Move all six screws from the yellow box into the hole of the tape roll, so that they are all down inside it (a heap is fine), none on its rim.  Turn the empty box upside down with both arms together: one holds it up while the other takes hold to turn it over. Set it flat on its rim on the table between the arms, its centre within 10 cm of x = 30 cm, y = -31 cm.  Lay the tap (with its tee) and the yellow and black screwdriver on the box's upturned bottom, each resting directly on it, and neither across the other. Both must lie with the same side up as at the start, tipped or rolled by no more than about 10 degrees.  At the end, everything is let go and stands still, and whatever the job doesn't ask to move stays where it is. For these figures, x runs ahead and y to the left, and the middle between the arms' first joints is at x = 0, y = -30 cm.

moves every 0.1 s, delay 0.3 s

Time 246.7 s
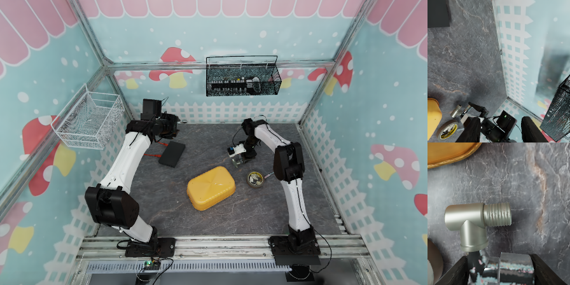C551 R539706389477597491472502596058 L460645394535564568514424564042

R429462443496501506500
R429469443496502506500
R430476445496503506500
R431479448497504506500
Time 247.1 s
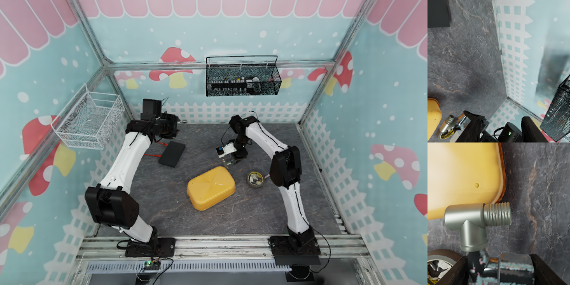C551 R520694376477597490467502594058 L460645394535564568514424564042

R436485454497504507500
R441491460498504507500
R453500472498504508500
R463509481498504507500
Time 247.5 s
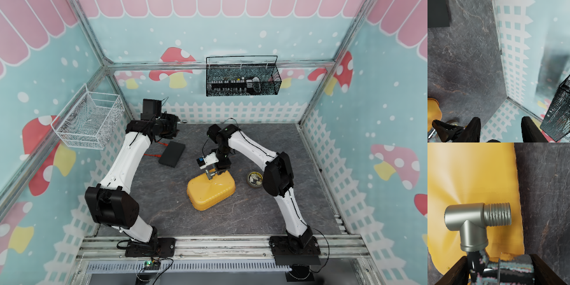C551 R499693359479597488466504594058 L460645394535564568514424564042

R474513488497504506500
R482511492496503505500
R485505496497502506500
R486501496496500506500
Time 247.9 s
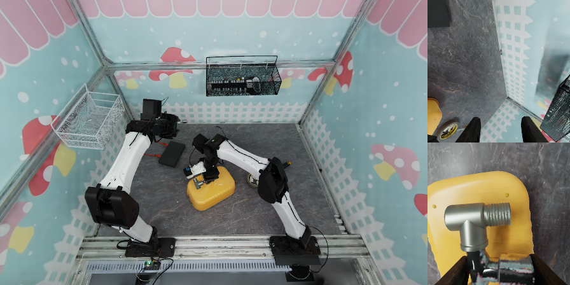C551 R489696351478597490467502594058 L460645394535564568514424564042

R488499494496500505500
R488497493496499505500
R489497493496499505500
R489497493495499505500
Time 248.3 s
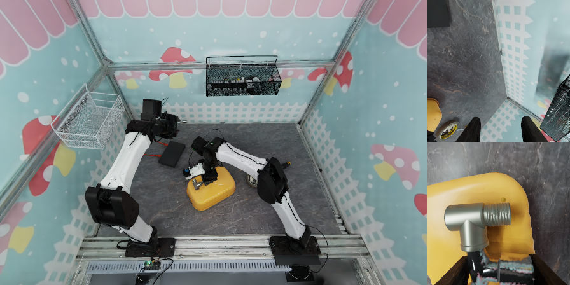C551 R489698352477597491470501595058 L460645394535564568514424564042

R489497493495499505500
R490497493496499505500
R492496495497499504500
R494495497499499503500
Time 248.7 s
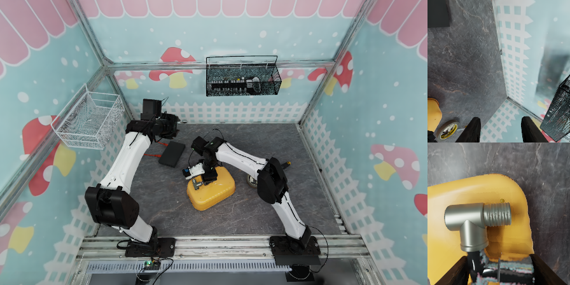C551 R488698352476597490470502595058 L460645394535564568514424564042

R497495499
R499497500
hold
hold
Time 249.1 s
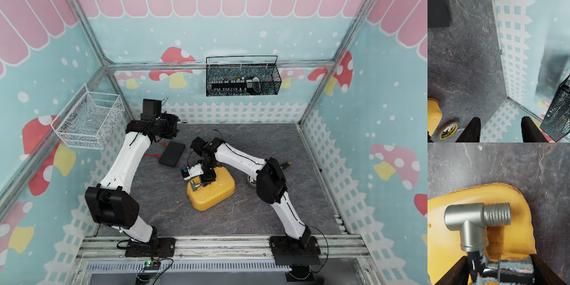C551 R486697350473595487469504595058 L460645394535564568514424564042

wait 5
R500503501
R499507501
R498511501500501500500
R498515500
R500515499
R501513498
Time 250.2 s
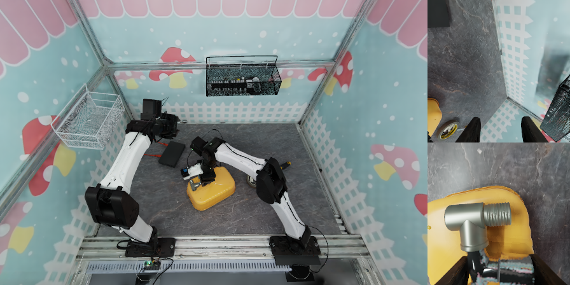C551 R485697351471595488469502595058 L460645394535564568514424564042

R502512498499501498514
R503511498498501498514
R503510498498500498510
R503508498
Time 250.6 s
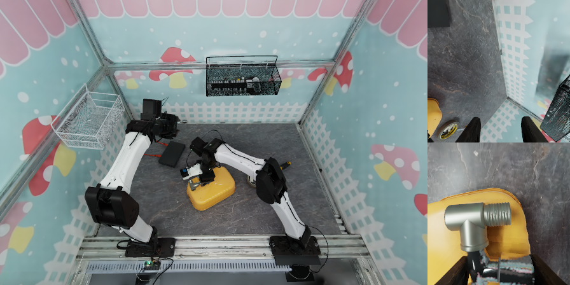C551 R484699351471595489469502595061 L460645394535564568514424564042

R503507498
R503507499
R503500499
R503492499
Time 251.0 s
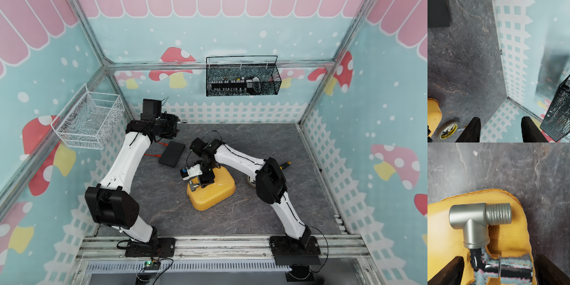C551 R484700351471595488470502595070 L460645394535564568514424564042

R503475500
R502460501500501499500
R509458504500507499500
R520465505498513497500
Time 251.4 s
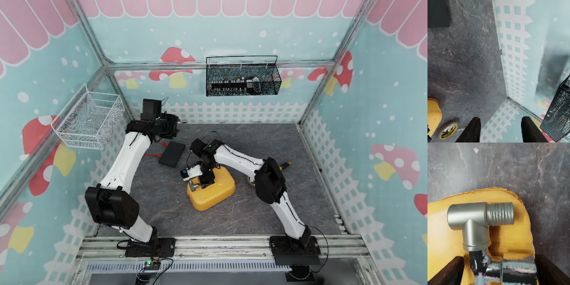C551 R485699351472595487470504595070 L460645394535564568514424564042

R539480508494524494500
R550480516495533494500
R564478525495545494500
R569474532497553495500
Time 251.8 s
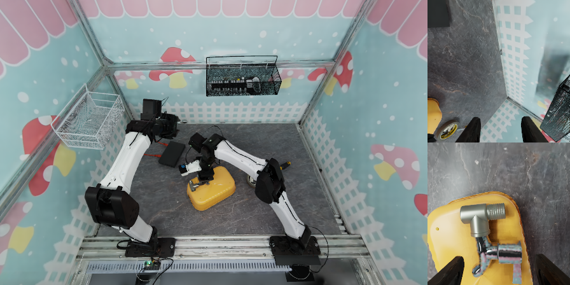C551 R486692351472595487477507597070 L460645394535564568514424564042

R571475535498558495500
R571478535498561494500
R572484533498562494500
R573488529498562493500
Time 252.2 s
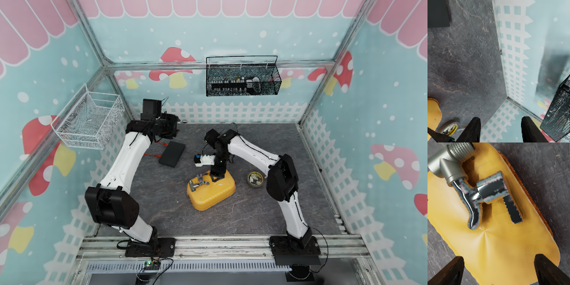C551 R508691359476597489525517595070 L460645394535564568514424564042

R575491525498563493500
R574491524499563493500
R575493522499563493495
R575495520500563493495
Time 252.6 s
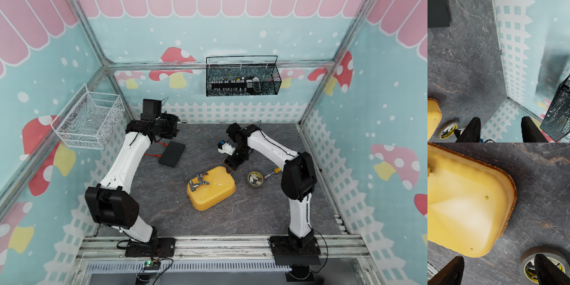C551 R528692366480598494572519567070 L460645394535564568514424564042

R576498518500563492493
R577499516500562492500
R576500515500562492495
R576501514500561491500
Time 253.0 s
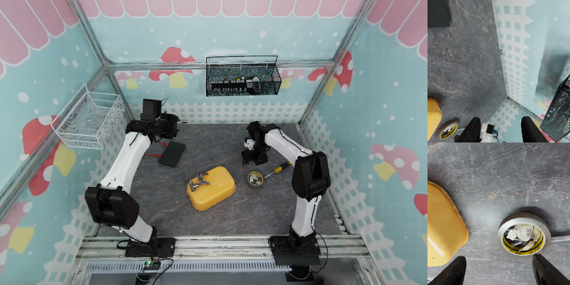C551 R555696371487599497599513502064 L460645394535564568514424564042

R570501511501556491500
R564502509500550491500
R553504506499541492500
R545505505499535492500
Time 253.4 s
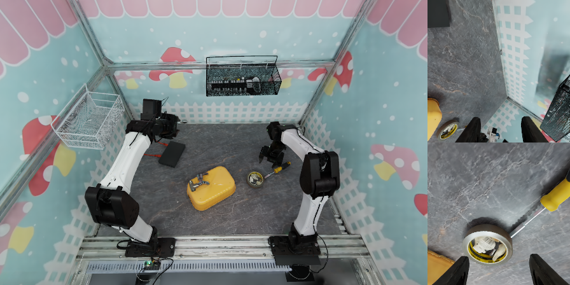C551 R575699374491600498586507450060 L460645394535564568514424564042

R534504504499525493495
R526501504500518493495
R519497504501511494500
R515495504501507494500
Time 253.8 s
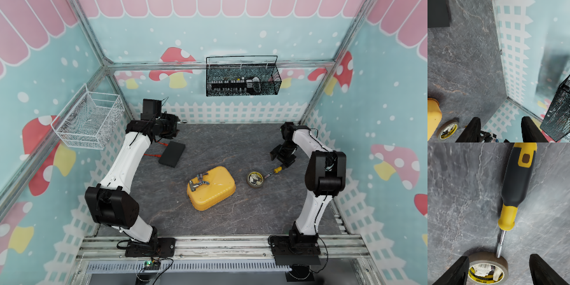C551 R591702375494600498556502417058 L460645394535564568514424564042

R513495504501504495500
R512495504501503495500
R512494504502502495500
R512493504502502495500
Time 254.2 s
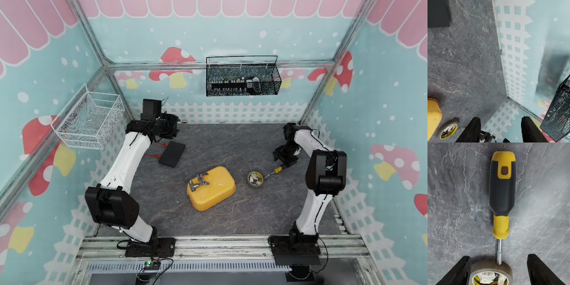C551 R592702375495600498549501413056 L460645394535564568514424564042

R511493504502501495500
R507494503502501496500
R504496500
R501498499
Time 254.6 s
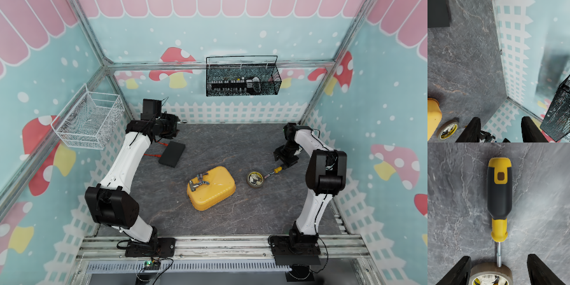C551 R594702376498600499548500412056 L460645394535564568514424564042

R500498499
R499498499
R499498499
R499498499
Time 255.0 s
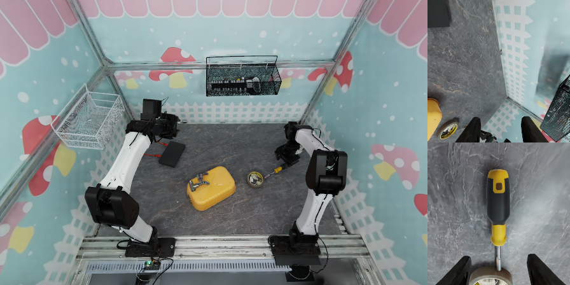C551 R595701376500600499547499412056 L460645394535564568514424564042

R499498499
R499498499
R499498499
R499498499
R499499499
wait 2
R499501499
R499501499
hold
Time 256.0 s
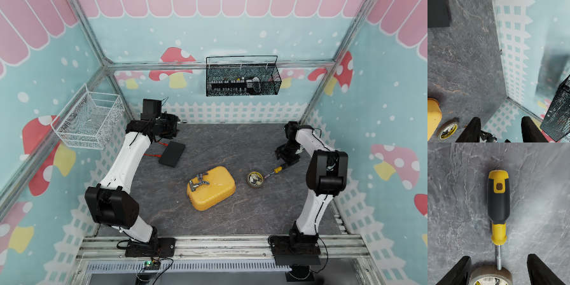C551 R596701376500600500547500412056 L460645394535564568514424564042

hold
R502506501
R505510503499501501500
R511523507
R516535512500503501500
R514547510
R508553508
R503544506
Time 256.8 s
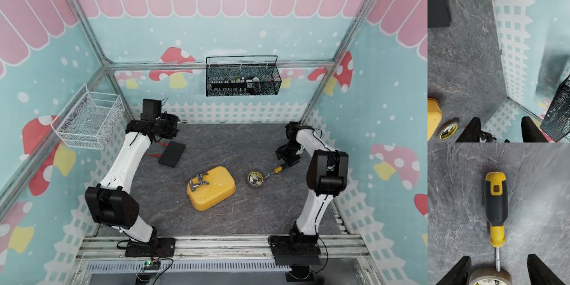C551 R598703376500600501545500411056 L460645394535564568514424564042

R501533507
R501520508501499501495
R501512506500499501495
R501511504499499501490
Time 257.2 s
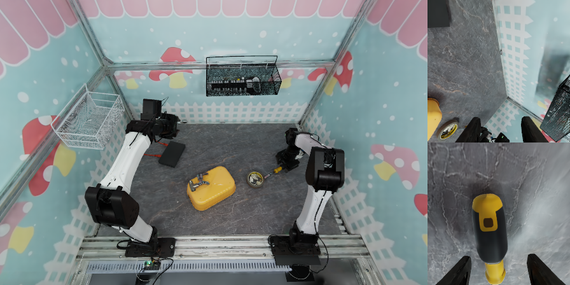C551 R600714377500600499544499410056 L460645394535564568514424564042

R501511502498499501490
R501511502498499501490
R501511502498499501490
R501511502498499501490
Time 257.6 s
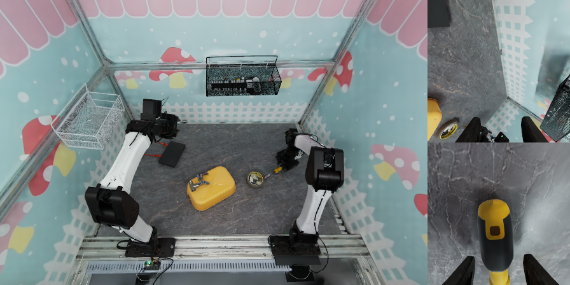C551 R600715378500600501544501410043 L460645394535564568514424564042

R501511502498499501490
R501510502498499501490
R501508501498499500490
R501508500499499500495
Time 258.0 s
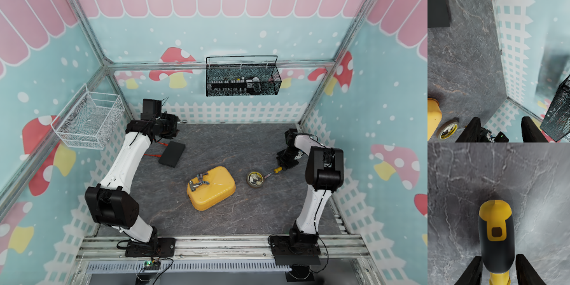C551 R600715378500600500544501410031 L460645394535564568514424564042

R500508500499500500495
R501508500499500500495
R501508500499500500505
R501508500
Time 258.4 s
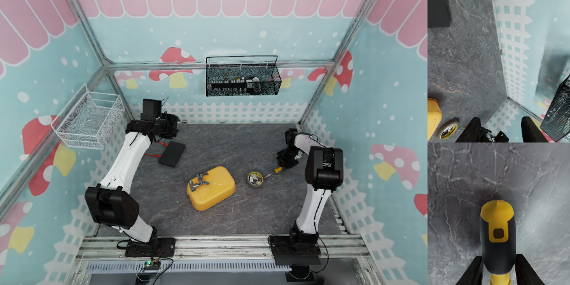C551 R600715378499600500545500411031 L460645394535564568514424564042

R501508500
R500508500
R500508500
R501508500
R501508500
R501502500
R502496500
R500481500
R497466499
R482453493
R467445486
R447440475
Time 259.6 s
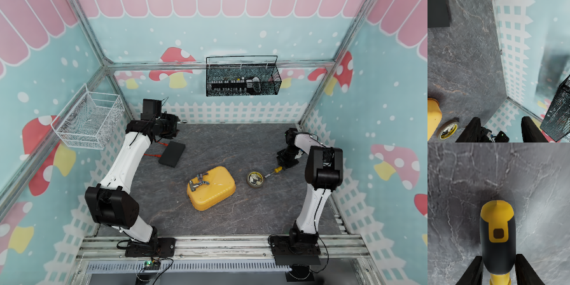C551 R600713379499600499545500411031 L460645394535564568514424564042

R434434472
R428440468503502499500
R427450465502504500500
R427462463501505499500
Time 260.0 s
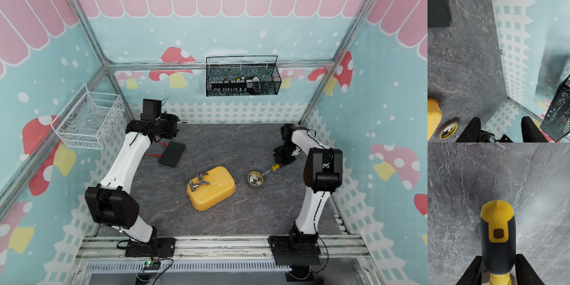C551 R587702375499600498548498412031 L460645394535564568514424564042

R428470462500506499500
R428474464501507499500
R428474465503508500500
R428476466503508500500
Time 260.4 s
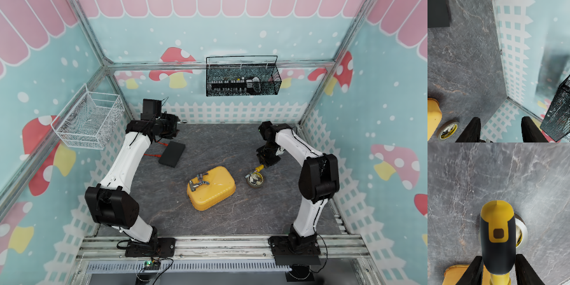C551 R561693365500600497551498414031 L460645394535564568514424564042

R429479466503508500500
R435490469501508499500
R442500471500508498500
R459512478499508497500
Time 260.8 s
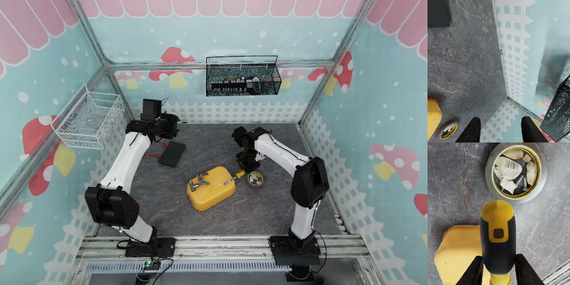C551 R535688355498600500551501414031 L460645394535564568514424564042

R471517483500507498500
R485514491501506499500
R491510497502505500500
R497505498502504500500
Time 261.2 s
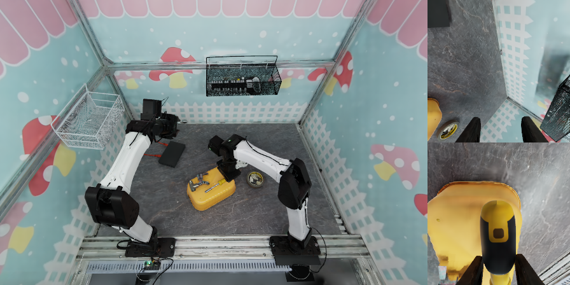C551 R517692347501600498550498413031 L460645394535564568514424564042

R499502497502503499500
R500499496
R501498496
R502498496
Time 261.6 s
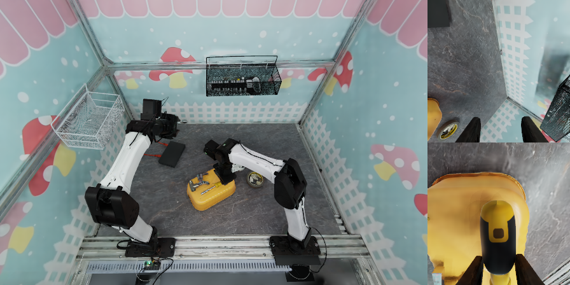C551 R515695347500600499546499411031 L460645394535564568514424564042

R502498496
R502497497
R502496498
R502496499
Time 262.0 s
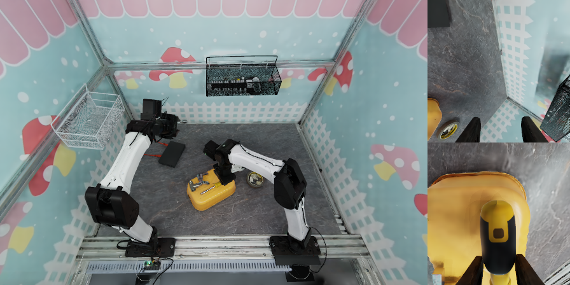C551 R515696346500600499545499411031 L460645394535564568514424564042

R502496500
R502496500
R501496499
R501496499
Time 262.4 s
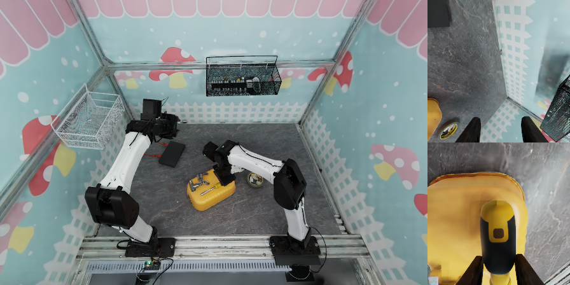C551 R515696346501600500545499411031 L460645394535564568514424564042

R501496499
R501496499
R501496499
R500497499
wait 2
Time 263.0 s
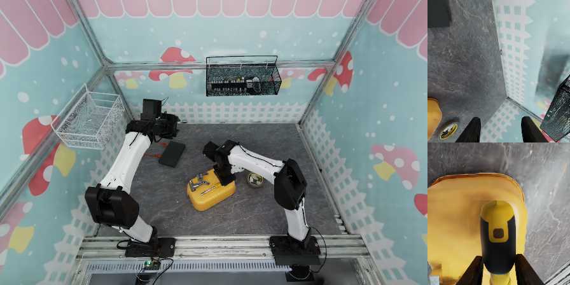C551 R515695346501600500545500411031 L460645394535564568514424564042

hold
hold
R498506501
R496511501500499501500
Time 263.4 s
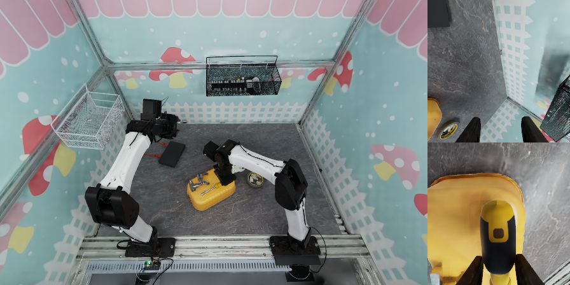C551 R516695346501600500545500411031 L460645394535564568514424564042

R495516502
R492519503500498501500
R492515504
R492513503
R495512502
R496512502
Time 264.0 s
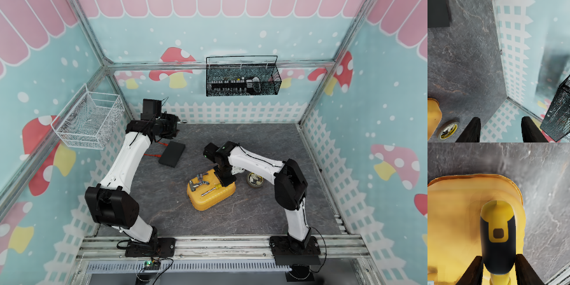C551 R515697346501600500545500411031 L460645394535564568514424564042

R496512502
R496512501
R497512501
R498510500
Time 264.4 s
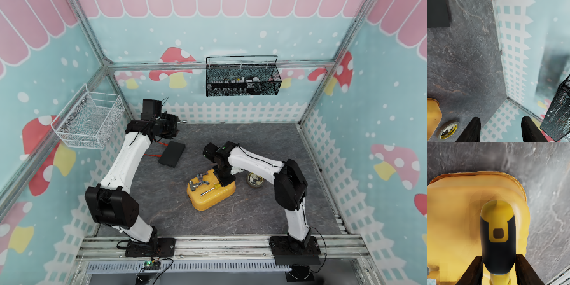C551 R515697346500600501546501411031 L460645394535564568514424564042

R499506500
R499505500
R499505499
R499505500499500500514
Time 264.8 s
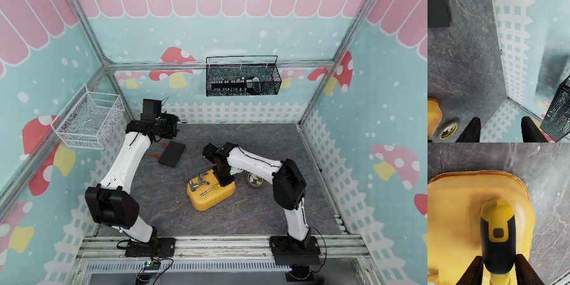C551 R514698346500600501546501411031 L460645394535564568514424564042

R499506500499500500514
R499505499499500500510
R500502499
R500498499
R500497500
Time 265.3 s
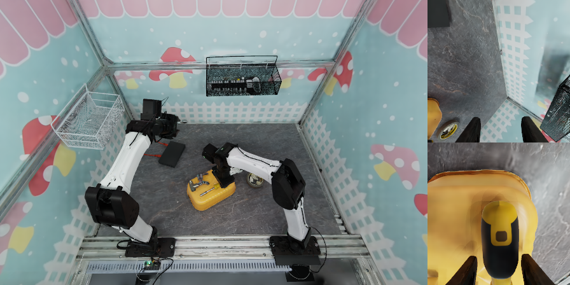C551 R514700346501600500546500411044 L460645394535564568514424564042

R500490500
R500484500
R504466500
R507449499
R522439497500500500511
R539436493500500499511
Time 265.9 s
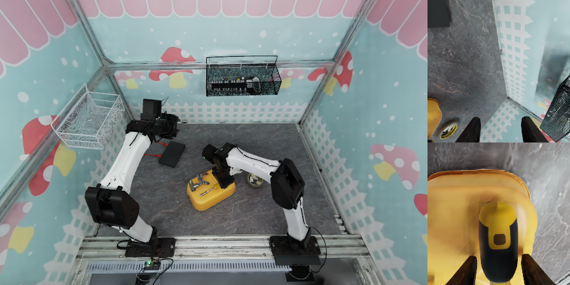C551 R514699346500600500546500411044 L460645394535564568514424564042

R549441490499501498513
R549444491500501499508
R537457493500500500507
R527469493
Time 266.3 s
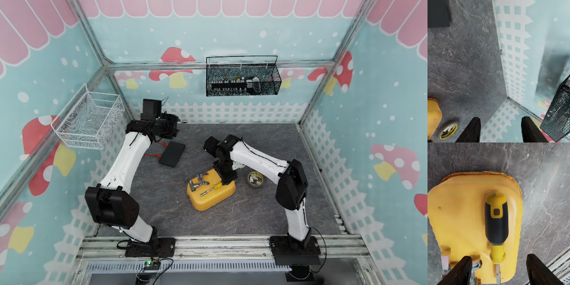C551 R520684346500600500547499412058 L460645394535564568514424564042

R517479495
R511483497
R508484498
R506484499503501502500
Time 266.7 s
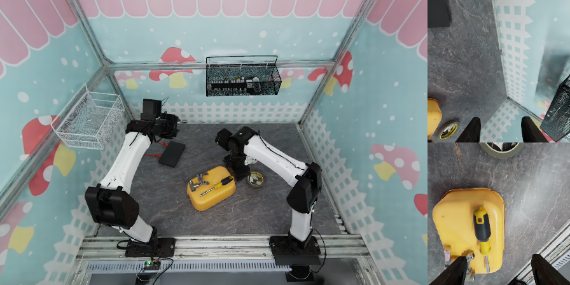C551 R527676345501600499547498412064 L460645394535564568514424564042

R506484500503501502500
R506484500503501502500
R505486500503501502500
R504491501
